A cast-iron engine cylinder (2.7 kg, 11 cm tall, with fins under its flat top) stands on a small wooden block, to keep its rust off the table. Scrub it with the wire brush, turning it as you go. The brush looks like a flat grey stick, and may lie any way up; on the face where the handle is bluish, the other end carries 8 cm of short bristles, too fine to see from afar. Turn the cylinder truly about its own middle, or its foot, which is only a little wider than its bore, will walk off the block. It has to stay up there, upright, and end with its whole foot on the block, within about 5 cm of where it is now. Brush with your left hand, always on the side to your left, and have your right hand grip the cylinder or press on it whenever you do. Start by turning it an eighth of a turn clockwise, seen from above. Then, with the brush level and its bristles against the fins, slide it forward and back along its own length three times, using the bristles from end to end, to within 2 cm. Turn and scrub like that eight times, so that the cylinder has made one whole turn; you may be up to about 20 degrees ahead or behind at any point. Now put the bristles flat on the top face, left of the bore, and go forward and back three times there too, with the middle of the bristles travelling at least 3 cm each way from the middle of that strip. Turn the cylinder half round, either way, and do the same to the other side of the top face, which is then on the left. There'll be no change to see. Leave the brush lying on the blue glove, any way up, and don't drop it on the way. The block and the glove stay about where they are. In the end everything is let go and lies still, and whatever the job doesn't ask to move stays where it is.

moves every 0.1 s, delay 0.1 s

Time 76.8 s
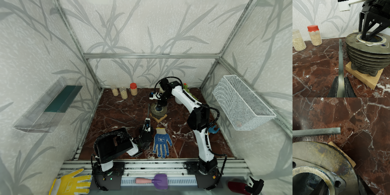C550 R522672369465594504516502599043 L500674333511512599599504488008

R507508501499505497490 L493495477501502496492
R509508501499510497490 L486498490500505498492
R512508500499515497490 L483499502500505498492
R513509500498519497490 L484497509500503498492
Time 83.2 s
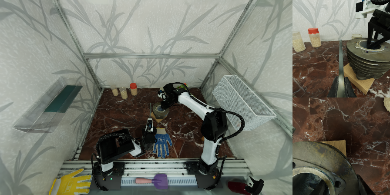C550 R535672365480594526582501557043 L505671338508508599600499492008

R497509498498502498490 L514508510498506503492
R497509498498502498490 L509507486499503502492
R497509498498502498490 L502507458499500502492
R497509498498502498490 L496506439499498501492
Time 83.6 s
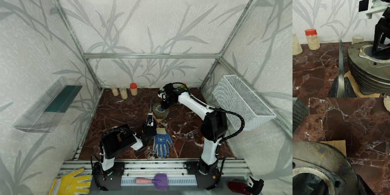C550 R535672365480594526582501557043 L505672343508508599600500491008

R497509498498502498490 L497501441500499499492
R497509498498502498490 L499496452501500497492
R499509497498507498490 L493497475500502497492
R501509496498512498490 L485499488500504498492
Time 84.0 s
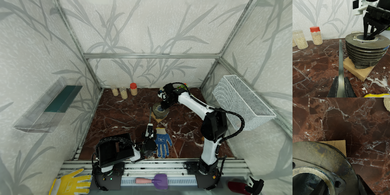C550 R535672365481594526582501557043 L504673324509509599600503491008

R503509494498517499490 L482499500499504498492
R505510494498520499490 L484499507500503498492
R506510494498521499490 L489498507
R506510495498521499490 L492499504
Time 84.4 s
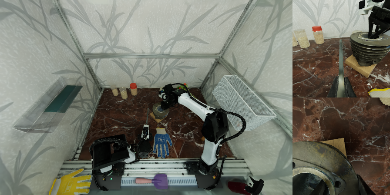C550 R535672364484595528589501546043 L497672325511509599599501489008

R507510495498522499490 L497499501
R508510496498523498490 L500498500
R509510496499524498490 L503499500
R509509495499524498490 L502500499
